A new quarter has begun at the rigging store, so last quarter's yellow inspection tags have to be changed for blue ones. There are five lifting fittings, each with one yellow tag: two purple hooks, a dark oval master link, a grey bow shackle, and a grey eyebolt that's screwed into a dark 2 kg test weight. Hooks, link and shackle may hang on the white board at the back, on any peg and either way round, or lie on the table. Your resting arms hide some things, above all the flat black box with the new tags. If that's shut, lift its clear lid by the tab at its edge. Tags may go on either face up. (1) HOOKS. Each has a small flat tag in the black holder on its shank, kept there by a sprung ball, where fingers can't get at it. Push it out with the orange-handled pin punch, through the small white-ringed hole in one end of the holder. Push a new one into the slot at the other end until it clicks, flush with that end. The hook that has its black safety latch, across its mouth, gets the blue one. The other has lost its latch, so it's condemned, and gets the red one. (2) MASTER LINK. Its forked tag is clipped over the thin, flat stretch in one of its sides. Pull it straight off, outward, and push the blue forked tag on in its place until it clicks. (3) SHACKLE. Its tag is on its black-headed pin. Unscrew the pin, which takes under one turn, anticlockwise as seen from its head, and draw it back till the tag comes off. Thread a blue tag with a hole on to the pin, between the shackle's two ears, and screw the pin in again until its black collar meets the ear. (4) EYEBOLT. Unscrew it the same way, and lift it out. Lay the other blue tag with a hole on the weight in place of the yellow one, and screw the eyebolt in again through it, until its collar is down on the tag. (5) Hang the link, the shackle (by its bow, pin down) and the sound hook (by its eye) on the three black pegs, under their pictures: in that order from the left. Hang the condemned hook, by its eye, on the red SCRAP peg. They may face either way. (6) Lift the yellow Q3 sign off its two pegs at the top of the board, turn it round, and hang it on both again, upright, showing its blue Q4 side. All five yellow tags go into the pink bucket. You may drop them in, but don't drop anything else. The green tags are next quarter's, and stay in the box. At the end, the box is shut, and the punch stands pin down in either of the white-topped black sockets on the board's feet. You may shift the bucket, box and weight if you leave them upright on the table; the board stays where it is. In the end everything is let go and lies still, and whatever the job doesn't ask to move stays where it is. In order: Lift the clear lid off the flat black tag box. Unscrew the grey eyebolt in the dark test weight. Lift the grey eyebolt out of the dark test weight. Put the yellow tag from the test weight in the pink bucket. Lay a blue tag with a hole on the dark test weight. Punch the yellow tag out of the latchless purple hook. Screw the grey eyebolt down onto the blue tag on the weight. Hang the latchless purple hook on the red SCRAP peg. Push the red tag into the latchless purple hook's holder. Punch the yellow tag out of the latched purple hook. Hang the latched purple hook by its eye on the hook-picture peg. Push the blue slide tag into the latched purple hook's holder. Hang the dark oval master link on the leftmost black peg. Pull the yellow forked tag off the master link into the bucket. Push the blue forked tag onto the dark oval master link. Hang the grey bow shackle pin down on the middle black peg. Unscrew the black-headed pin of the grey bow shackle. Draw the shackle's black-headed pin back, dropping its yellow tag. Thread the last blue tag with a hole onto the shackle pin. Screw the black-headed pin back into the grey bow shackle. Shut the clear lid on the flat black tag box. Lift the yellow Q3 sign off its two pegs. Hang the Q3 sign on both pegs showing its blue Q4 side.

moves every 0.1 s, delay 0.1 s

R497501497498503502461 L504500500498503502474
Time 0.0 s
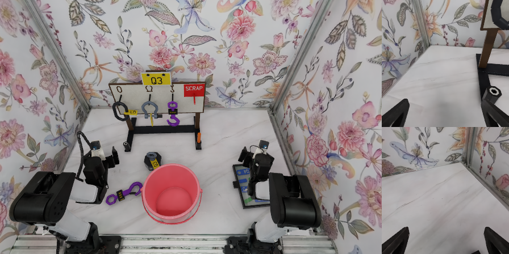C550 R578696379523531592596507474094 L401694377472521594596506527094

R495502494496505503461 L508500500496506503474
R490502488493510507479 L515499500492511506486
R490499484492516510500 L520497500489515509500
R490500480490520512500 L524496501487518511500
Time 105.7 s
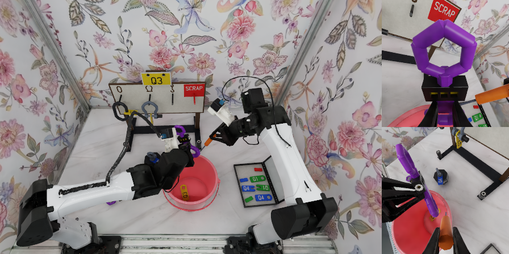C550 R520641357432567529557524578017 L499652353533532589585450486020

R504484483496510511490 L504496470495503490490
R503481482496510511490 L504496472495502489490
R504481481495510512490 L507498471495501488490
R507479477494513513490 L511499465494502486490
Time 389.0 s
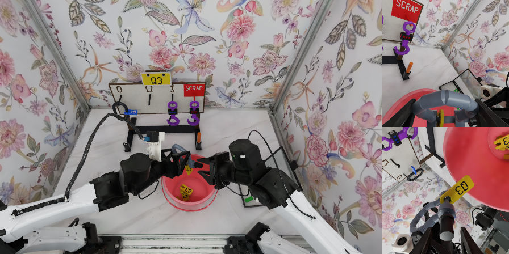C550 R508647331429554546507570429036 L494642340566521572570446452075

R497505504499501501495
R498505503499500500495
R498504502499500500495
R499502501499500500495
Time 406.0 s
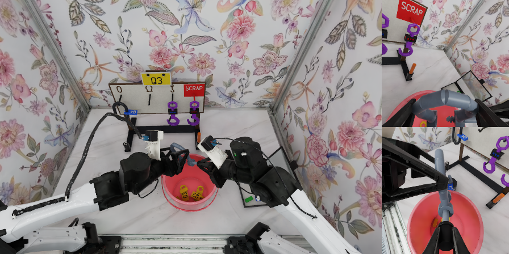C550 R509644331430553547550490586016 L493642342564521574571447454075

R499498499547462468500 L502499498
R499498499548462468500 L502499498
R500498498548462468500 L502499498
R500498498535472476500 L502499498
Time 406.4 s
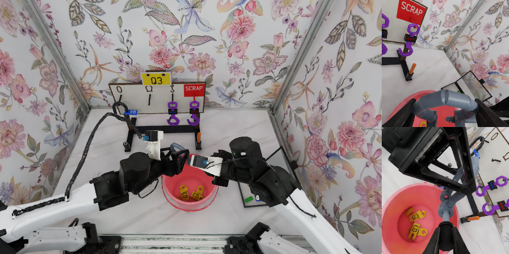C550 R508645331429553546510443582016 L493642342564521574571447454075

R500497498522482485500 L502499498
R500497498512490491500 L502499498
R501497498507494495500 L502499498
R501497498504496497500 L501499498
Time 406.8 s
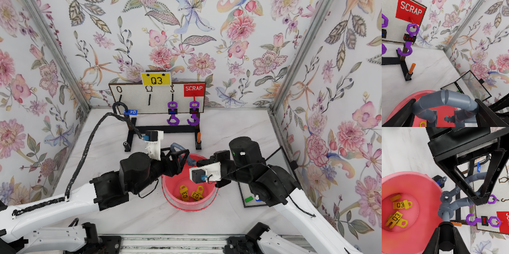C550 R508645331429554545493430571016 L493642342564521574571446454075

R501496498503497498500
R502497499 L498502501
R503497500 L495504504500497502490
R503497499 L495504504500497502490
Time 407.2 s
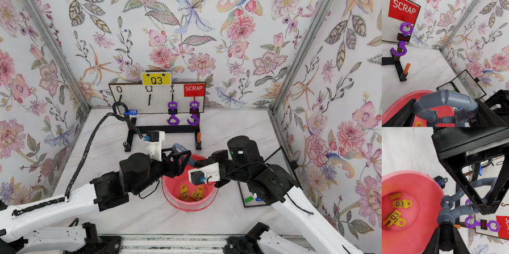C550 R507646331428554544488429569016 L495641340567519572568445451075

R503497499 L495505504499497502490
R503498499 L495506504499497503490
R503499499 L495506504499497503490
R502500499 L495507504499497503490
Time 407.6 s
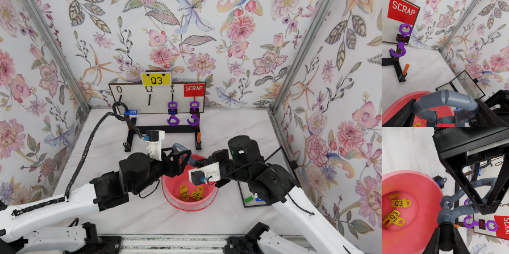C550 R507645331428554544488428569016 L495640340567518572567445451075

R502501499 L495507504499497503490
L495507504499497503490
L496505503500498502490
L498504502
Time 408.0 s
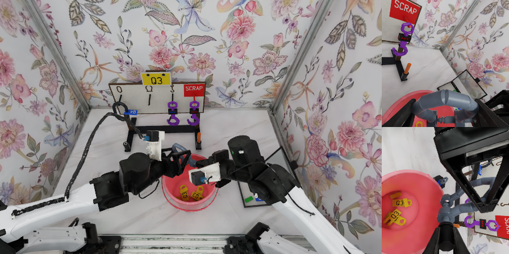C550 R508645330429555544488429569016 L495641340566520572569445452075

L499503501
L499503500
L499503500
L499503500
L499503500
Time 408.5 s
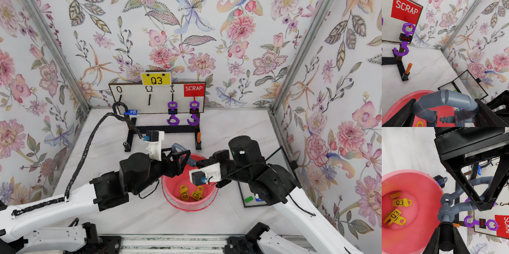C550 R508645330429555544488429569016 L495641341566520573569446452075

L500503500
L500502500
hold
hold
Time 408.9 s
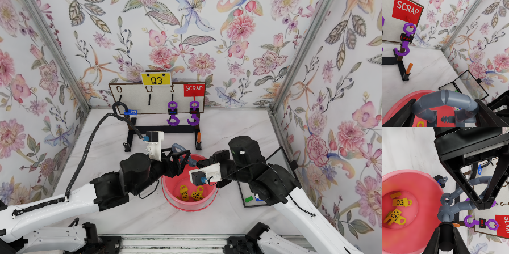C550 R508645330429555544488429569016 L494642341565520573569446453075

hold
R499501499501502500500
R500501498503505500500
R503500498498509504500
R506498498493512507500
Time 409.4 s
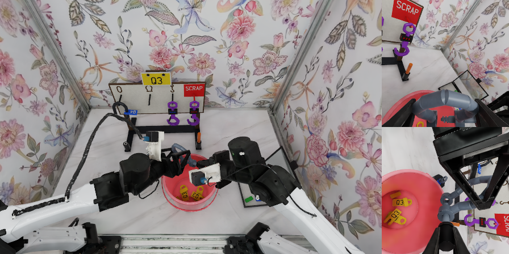C550 R508645330430554547491429569016 L495641340566519572568445452075

R505499500478520517500 L499502501
R503501502466528524500 L499503500
R501502502457534530500 L499503500
R501502501453537533500 L499503500
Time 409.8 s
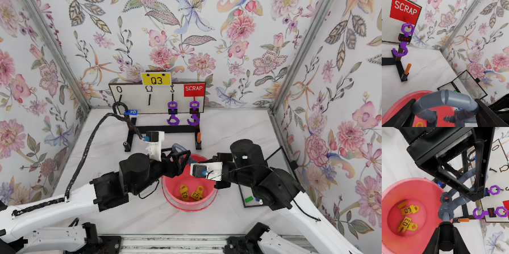C550 R509644329430553548519449584016 L495641340566519572568446451075

R501502501451539535500 L499503500
R501502501449540536500 L499502500
R501502501449540536500 L499502500
R501502501449540536500 L500502500
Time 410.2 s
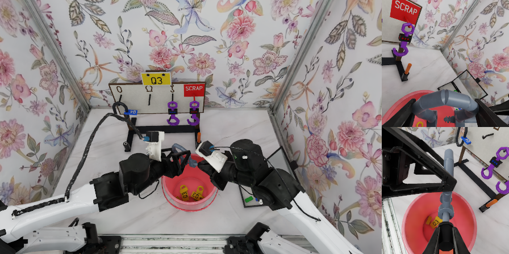C550 R509644330431553549560503580016 L495641340566519572569446452075

R501502501463529526500
R501502501477519516500
R500502501488510508500
R500502500494505504500
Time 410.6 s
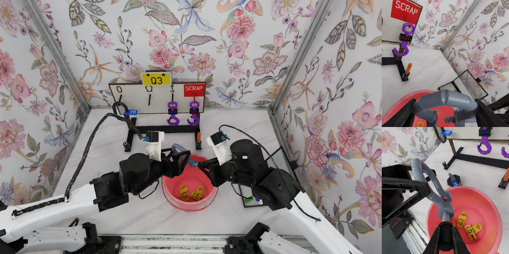C550 R510644331432553550572538557016 L495641340566519573569446452075

R501502501498503502500
R501502501
R500502501
R500502501
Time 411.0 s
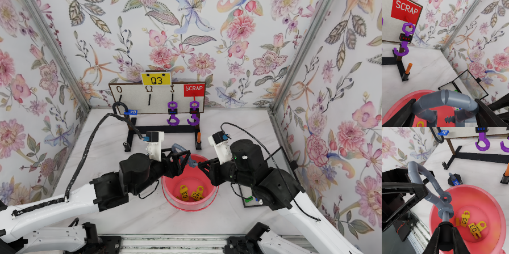C550 R510644331432554550573542554016 L494642340566520573569446452075

R501501501
hold
hold
hold
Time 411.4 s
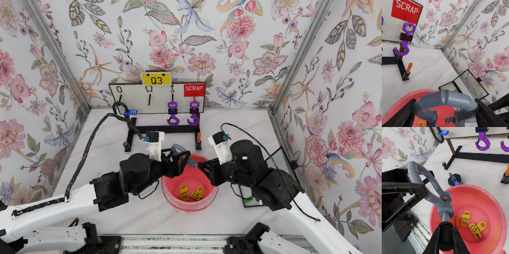C550 R510644331432553550573542555016 L494642340566520573569446452075

R500500500501500499524
R500500500500500499524
R501504499499499498514 L501493500
R502512498495499496500 L502477500503500492490
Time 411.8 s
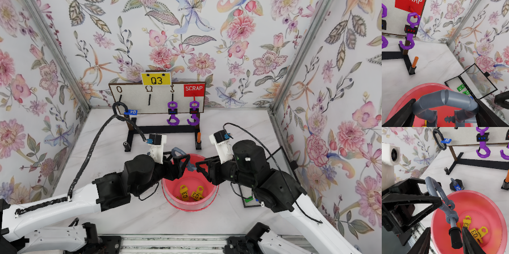C550 R509641331430548553571542556040 L494649340563529572575451454075

R502513498495499495500 L502471500504500489490
R502512497495499495500 L502471501504500489490
R506507494496500496500 L502471501504500490490
R510501492497500497500 L502474500504500491490
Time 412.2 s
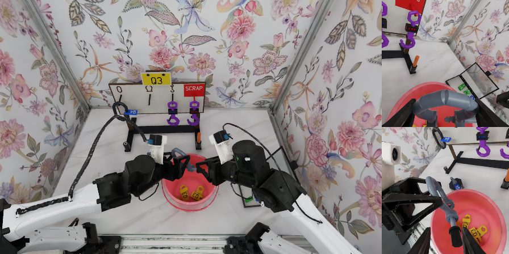C550 R510643331431551551572541556040 L494647341564527572573450454075

R517493488 L502479500503500493490
R522488485 L501487500501500495490
R525491485497505500500 L500495501
R525499486494509500500
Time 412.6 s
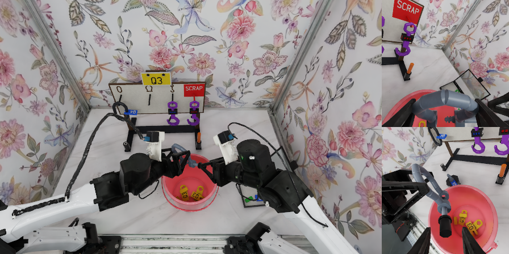C550 R515639328433552553574540554040 L494642341565520573570447452075

R524513492489514498500 L501503499
R526520497487520498500 L501503499
R527525502485524498500 L500503500
R529525503486526498500 L500503500
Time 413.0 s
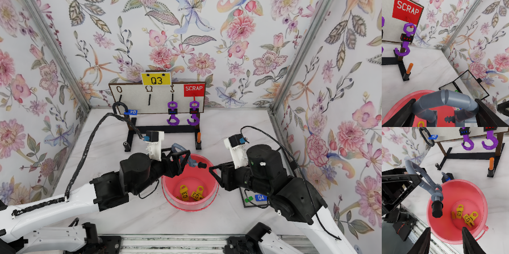C550 R522641326441556558581544540040 L494642341565520573570446453075

R530529503485527498500 L500503500
R530533503484527498500 L501503499
R531535503484528498500 L500503500
R532535503485529498500 L500503500
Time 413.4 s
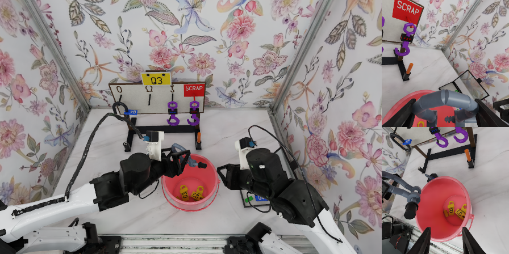C550 R529648327455564562587546515040 L494642341565520573570446453075

R533535503485529498500 L500503500
R533535502486529498500 L500503500
R533536502486529497500 L501502500
R532537501486528497500
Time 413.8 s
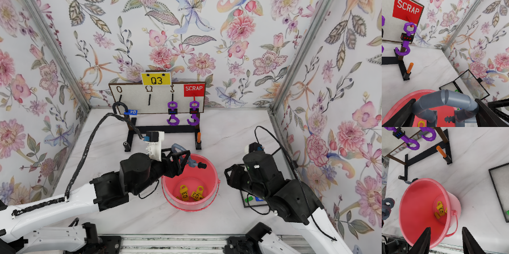C550 R537656329472573563588545487040 L494642341565521573570446453075

R532538501485529497500
R532539500485528497500
R531540500485528497500
R531540499485527497500
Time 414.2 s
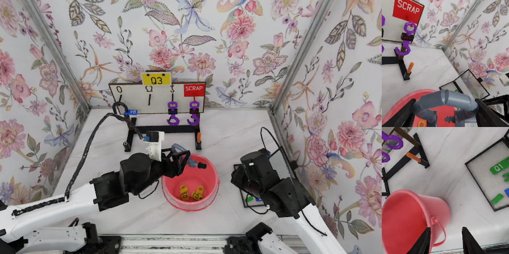C550 R546665330489580558582541460040 L494642341565521573570446453075

R531540498486527497500
R530540497486527497500
R530540497486527497500
R530540497486527497500
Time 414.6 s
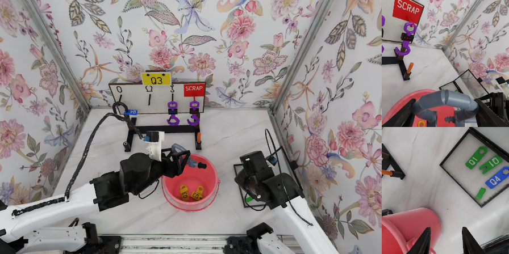C550 R554676330503588548569532436040 L494642341565521573570446453075

R530540498487527497500
R528540498488526497500
R528540499489526497500
R528540499489526497500
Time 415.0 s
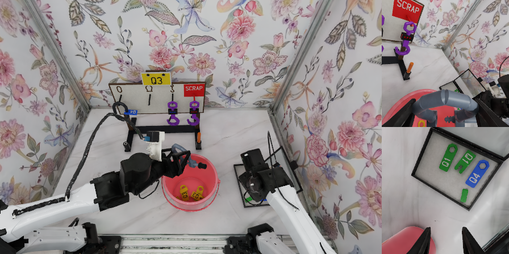C550 R562687330515593532551521417040 L494642341565521573570446453075

R528541499489526497500
R526538498490525496500
R520528497493519497500
R518524496494516497500
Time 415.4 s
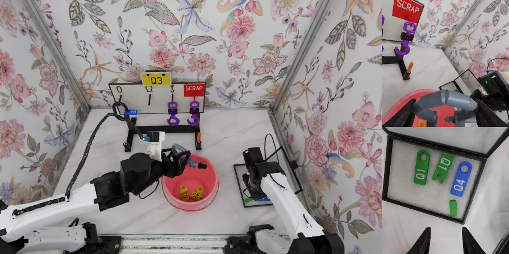C550 R569699331522596516531509405040 L494642341565521573570446453075

R517522495495515497500
R516523492493514496500
R514522491493512496500
R513518491494511497500
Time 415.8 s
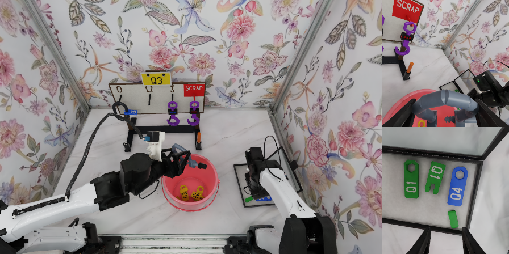C550 R572704333524596511520506402040 L494642341565521573570446453075

R512516490494510497500
R511514489494509497500
R510514488493508497500
R511514487493508497500
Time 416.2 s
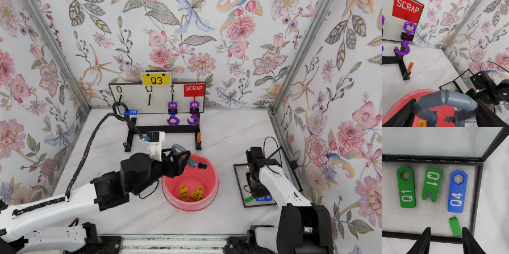C550 R574707334525596508514504401040 L494642341565521573570446453075

R511514486493508497500
R509511485494506497500
R507509485494505497500
R505507485494504497500
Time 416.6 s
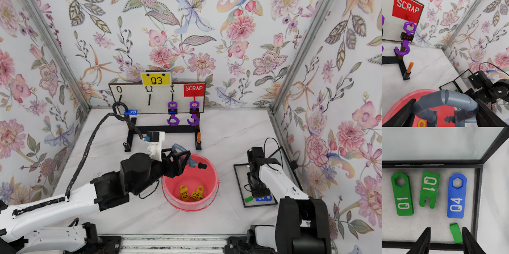C550 R575709334526597506510503401040 L494642341565521573570446453075

R505507485494504497500
R505507485494503497500
R505506485494503497500
R504505487495502498500
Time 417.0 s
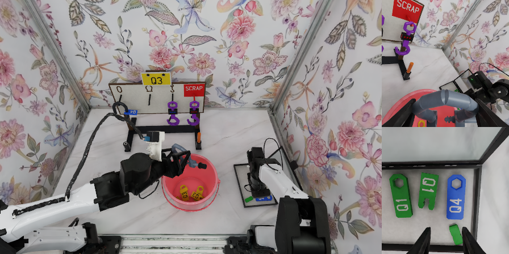C550 R576710333527596504509502400040 L494642341565521573570446453075

R503503490496502498500
R502502492497501499500
R501501494
R500500496
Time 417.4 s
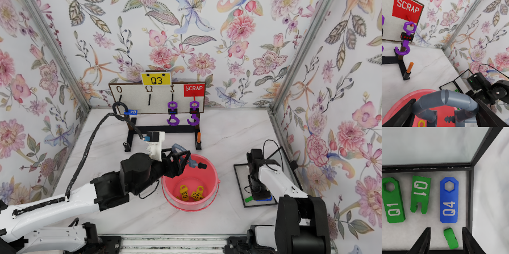C550 R577711331528596501507499400040 L494642341565521573570446453075

R500500498
hold
hold
hold
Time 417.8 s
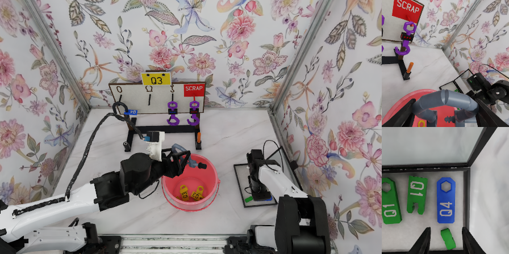C550 R577711330528596500507498400040 L494642341565521573570446453075

hold
R500503501
R500507501
R500514501
R500519504
R500518506
R500515509504500500500
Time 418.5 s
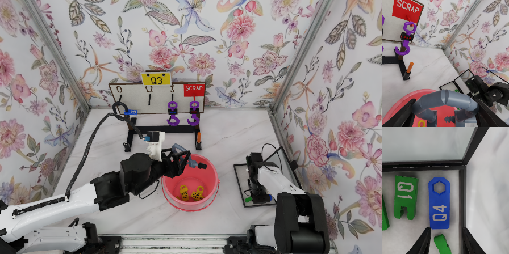C550 R577716328528596497507495400040 L494642341565521573570446453075

R500511511504500500500
R500512509504500500500
R500513509504500500500
R500514509504500500500
R500514509503500500500
R500513509504500501500
R500513509504500501500
R500512510504500501500
R500513509504500501460
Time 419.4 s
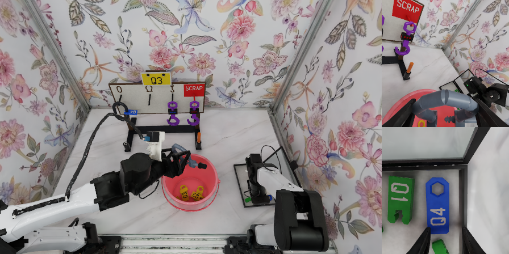C550 R577716328529596497507495400040 L494642341565521573570446453075

R500513509504500501460
R499509505502500501482
R499509496
R499509495
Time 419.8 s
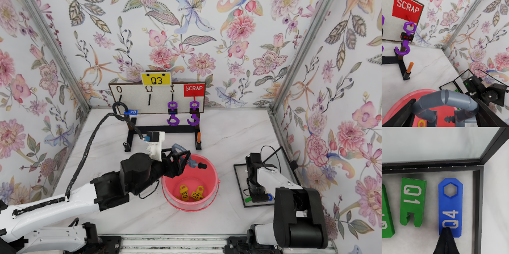C550 R577718331529596502506501400000 L494642341565521573570446453075

R499509495
R499497495
R499486495
R499474495
R498464498
R498469504
R498481502
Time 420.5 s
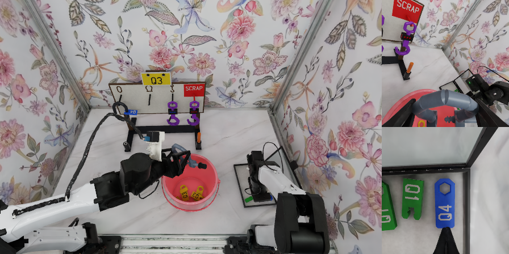C550 R577710331529596501506499400000 L494642341565521573570446453075

R498493499
R498495501
R498495504
R498495505
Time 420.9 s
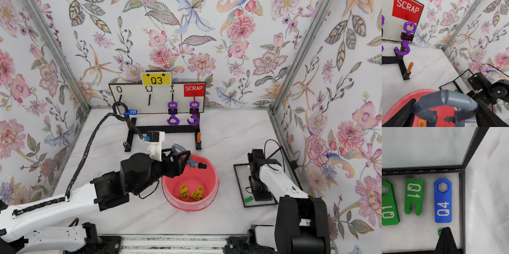C550 R577710329529596498506496400000 L494642341565521573570446453075

R498495506
R498496506503499501500
R498497504
R498499502
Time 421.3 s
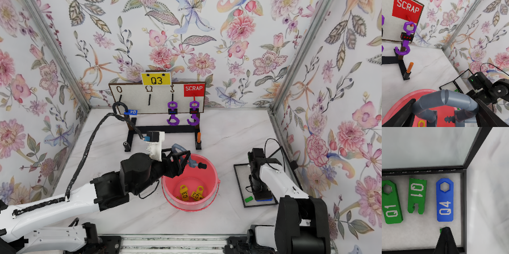C550 R577709330528596500506498400000 L494642341565521573570446453075

R499500502
hold
hold
R500503501500499500540
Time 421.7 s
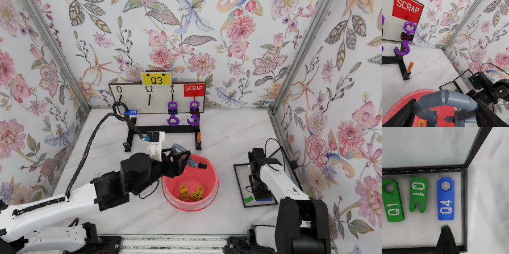C550 R577708330528596500506498400000 L494642341565521573570446453075

R500506501500499499540
R500508501500500499526
R500508500
R501508498
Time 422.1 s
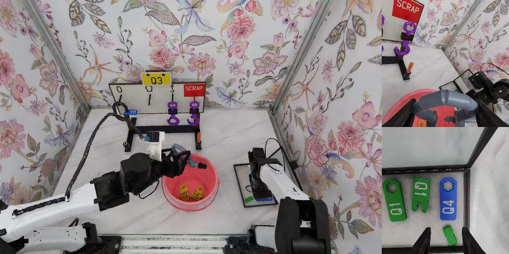C550 R577708331528596502506500400040 L494642341565521573570446453075

R501508496
R501508495
R500508495
R500508495
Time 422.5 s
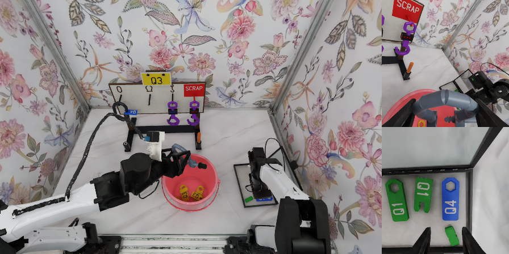C550 R577709332528596502506501400040 L494642341565521573570446453075

R501507495
R501504497
hold
hold
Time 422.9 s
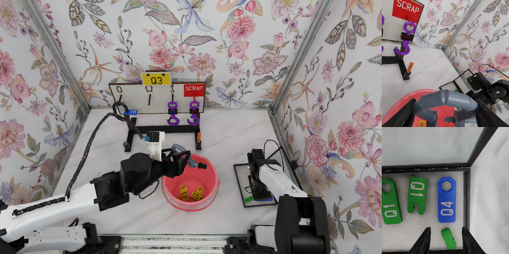C550 R577711330528596500506499400040 L494642341565521573570446453075

hold
hold
hold
R501504499
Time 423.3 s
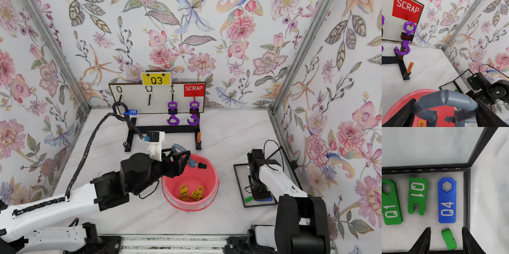C550 R577711330528596500506499400040 L494642341565521573570446453075

R500509499
R500516499
R500520501501499500500
R500518503
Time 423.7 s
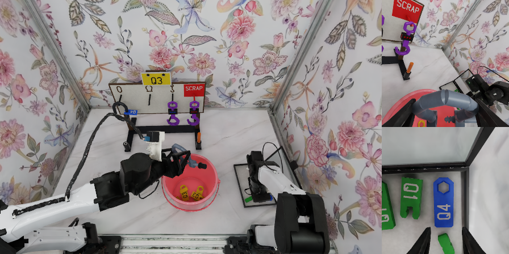C550 R577715329528596498506496400040 L494642341565521573570446453075

R500514506
R500510508503499501500
R500510505
R500511504
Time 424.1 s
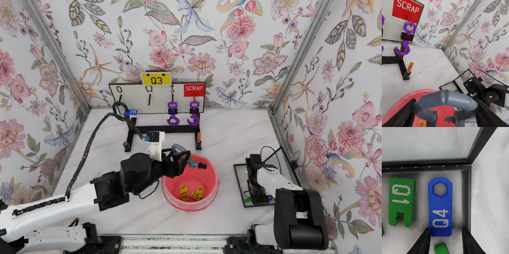C550 R577718329529596500506498400040 L494642341565521573570446453075

R499510503
R499508501
R498508500
R498508499
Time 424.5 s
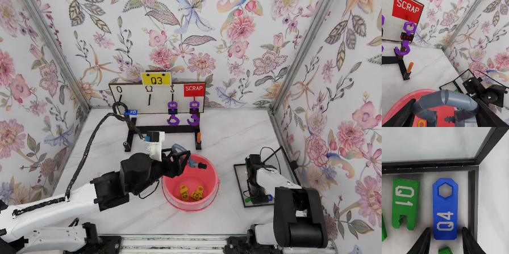C550 R577719330530595501506499400040 L494642341565521573570446453075

R498508499
R498508498499499502460
R497508498499499502460
R497507494497499502473
